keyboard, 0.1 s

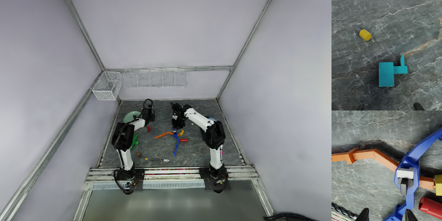R 68 776 423, -28 96 -9, 94 29 16, 34. L -152 828 591, 10 70 71, 99 1 -14, 43. Camera 889, -1 78 62, 100 1 0

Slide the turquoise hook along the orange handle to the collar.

R> a3 f1 k1 e4 L> f1
